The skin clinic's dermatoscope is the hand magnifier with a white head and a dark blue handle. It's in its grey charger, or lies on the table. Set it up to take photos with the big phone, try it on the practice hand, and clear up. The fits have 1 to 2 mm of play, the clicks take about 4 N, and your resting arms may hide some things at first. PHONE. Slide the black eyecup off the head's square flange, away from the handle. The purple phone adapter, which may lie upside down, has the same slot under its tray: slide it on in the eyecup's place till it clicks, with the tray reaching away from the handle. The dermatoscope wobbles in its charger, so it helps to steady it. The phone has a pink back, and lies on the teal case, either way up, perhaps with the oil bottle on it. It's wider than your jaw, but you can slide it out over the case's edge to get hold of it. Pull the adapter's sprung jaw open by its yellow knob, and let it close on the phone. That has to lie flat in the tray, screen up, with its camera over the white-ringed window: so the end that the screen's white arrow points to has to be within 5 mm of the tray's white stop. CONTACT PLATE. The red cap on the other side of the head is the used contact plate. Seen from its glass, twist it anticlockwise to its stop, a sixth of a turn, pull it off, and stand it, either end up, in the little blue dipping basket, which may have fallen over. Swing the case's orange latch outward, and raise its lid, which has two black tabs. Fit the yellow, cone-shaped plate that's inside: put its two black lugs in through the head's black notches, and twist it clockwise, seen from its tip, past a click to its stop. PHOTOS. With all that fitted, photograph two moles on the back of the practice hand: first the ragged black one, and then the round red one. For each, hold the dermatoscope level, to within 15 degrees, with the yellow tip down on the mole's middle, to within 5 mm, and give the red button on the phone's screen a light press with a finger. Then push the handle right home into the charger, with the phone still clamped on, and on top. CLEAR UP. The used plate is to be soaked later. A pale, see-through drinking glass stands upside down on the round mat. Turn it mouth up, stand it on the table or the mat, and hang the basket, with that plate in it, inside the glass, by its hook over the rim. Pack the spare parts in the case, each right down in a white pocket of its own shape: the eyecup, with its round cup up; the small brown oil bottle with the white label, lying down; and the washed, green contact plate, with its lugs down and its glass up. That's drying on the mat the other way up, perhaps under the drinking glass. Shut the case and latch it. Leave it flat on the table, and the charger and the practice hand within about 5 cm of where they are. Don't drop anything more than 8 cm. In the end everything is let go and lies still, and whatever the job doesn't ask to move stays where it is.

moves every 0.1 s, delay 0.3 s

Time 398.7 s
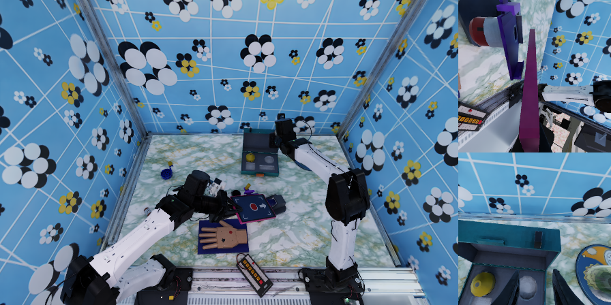C551 R554677423502560580600495501034 L508668326590543506541411521009

R482489477505470501500
R481491475504469501495 L500498499
R481491473504469501495
R481489473504468501500
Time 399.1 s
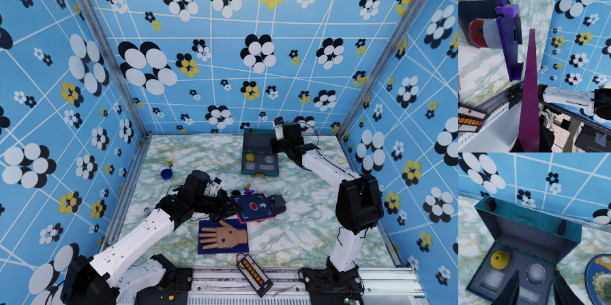C551 R549676415481559578596496527034 L509668326590543507541411520009

R481490471504468500500
R481493469503468500500
R482498465501468500500
R483501463500468500500
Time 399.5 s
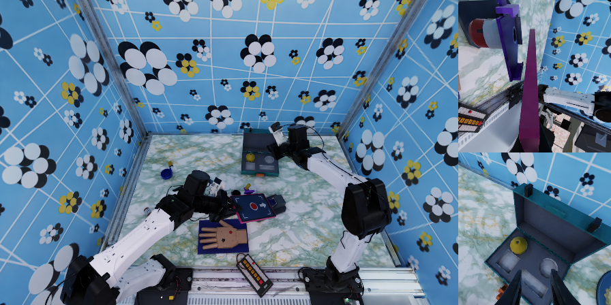C551 R544676407458559569583496555030 L509668326590543507541411520009

R484502462499468500500
R485502461499468500500
R485501460499468500500
R485499461499468500500
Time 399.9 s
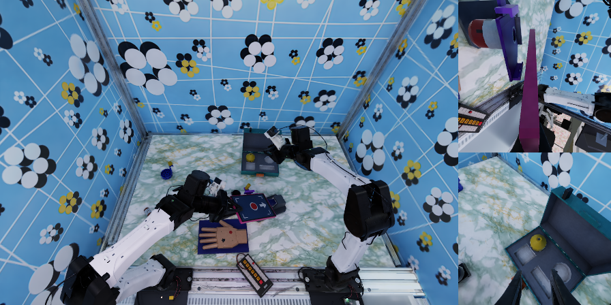C551 R538676399441559555565494576030 L508668326590543507541411519009

R485497462499468501500
R484499463498468501500
R484506461496468501500
R485513460493468500500
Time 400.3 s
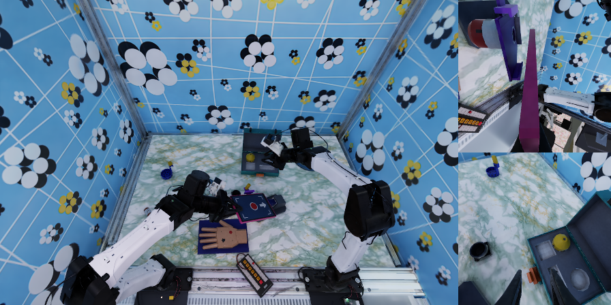C551 R534677389430561537541492591030 L508668326590543507541411519009

R486514457492469500500
R484512455492468500500
R483510453492468500500
R484508454492469501500
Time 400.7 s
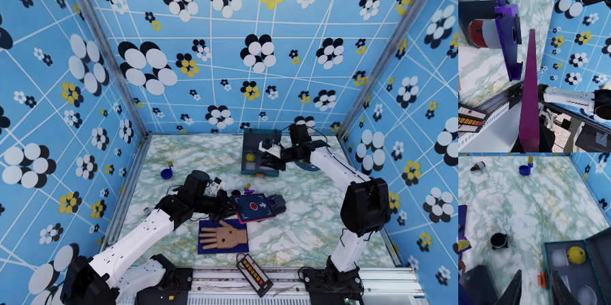C551 R531676382424562518514489598030 L508668326590543507541411519009

R487508457491473501500
R491507461490477501500
R494505469490484502500
R495504472490487502500
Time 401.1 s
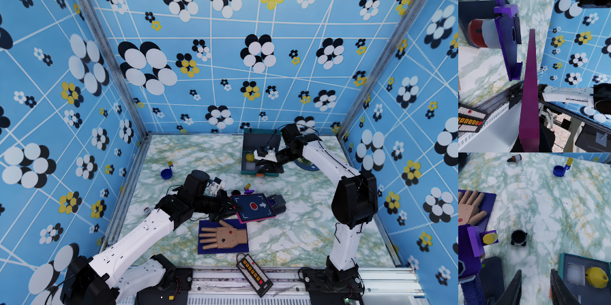C551 R526678374424565496485489598030 L508667326590543507541411519009

R495503474489489503500
R494502476490489503500
R494503476489489502500
R494503476489490502500
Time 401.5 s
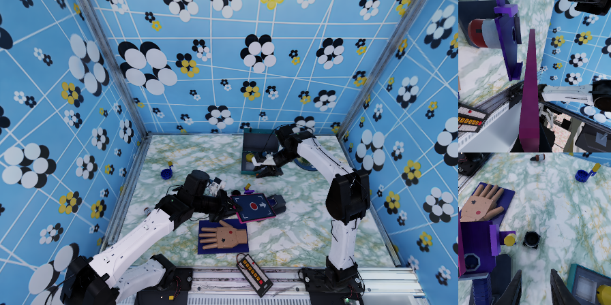C551 R525679368427567484470489595030 L508667326590543507541411519009

R494503476489490502500
R496502478489493502500
R497501482489495502500
R498501485489498502500
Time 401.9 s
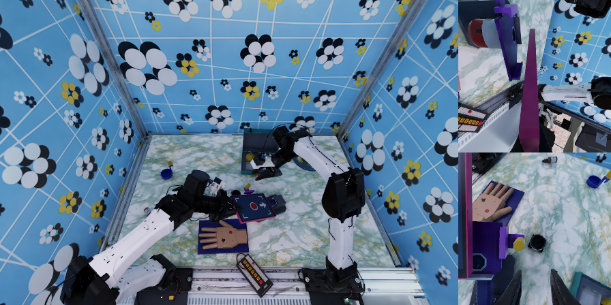C551 R523680365429567477460489591030 L508667326590543507541411519009

R498501487489499502500
R498502487489499502500
R498502487489499502500
R498501489490499501500
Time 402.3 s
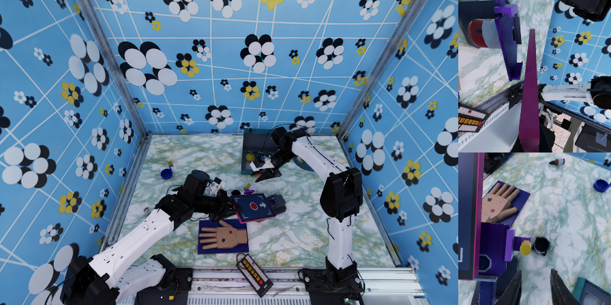C551 R523680364430567474456489589030 L508667326590543507541411519009

R499500491492500501500
R499498494495500501500
R500497496
R500499498
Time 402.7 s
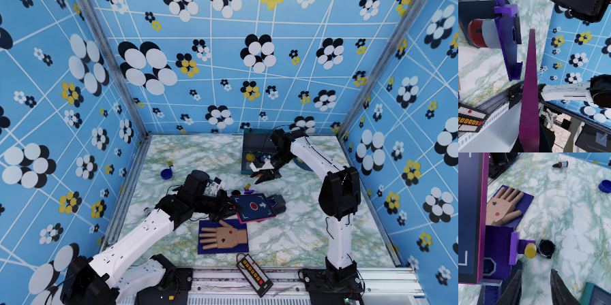C551 R523681362430565469456495589030 L508667326590543507541411519009

hold
hold
hold
R494505497503501500492
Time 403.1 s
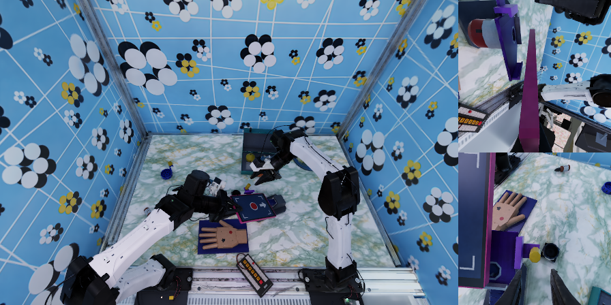C551 R522680360429563467456497590030 L508667326590543507541411519009

R488509493505502500492
R486510493506502500495
R487501498508502501500
R489496505509503501500
R490500503507502500500
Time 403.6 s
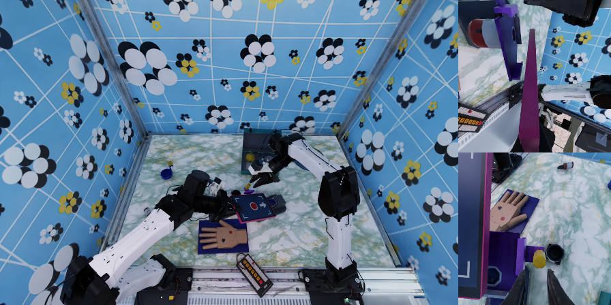C551 R521684357430563465455500589022 L508667326590543507541411519009

R494500503505502500500
R498497504505502500500
R501495505505502500500
R502494504505502500500
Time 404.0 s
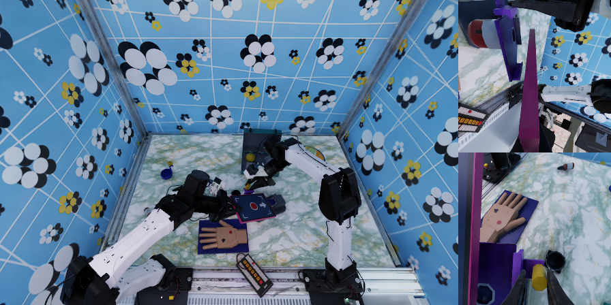C551 R517686356429563467456497590022 L508667326590543507541411519009

R502494504505502500500
R502494503504502499500
R502494504504501499479
R502496503504501499479
